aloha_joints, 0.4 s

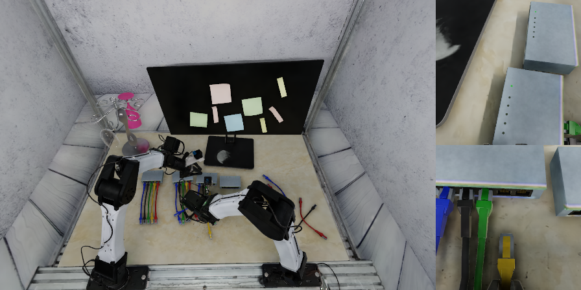R joints 59 114 61 -14 37 52, 298 -11 19, 68 -5 -73, -4 -100 3, 6. L joints -19 126 85 -21 46 52, 428 38 56, 9 -77 -63, -99 -12 1, 14. Camera -146 -47 877, 67 -1 -74, -1 -100 -1
[-0.328, 2.200, 1.487, -0.374, 0.795, 0.909, 0.16, 1.031, 1.992, 1.066, -0.248, 0.637, 0.913, 0.06]

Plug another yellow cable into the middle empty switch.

[-0.328, 2.200, 1.487, -0.374, 0.795, 0.909, 0.16, 0.996, 2.019, 1.099, -0.182, 0.676, 0.871, 0.00]
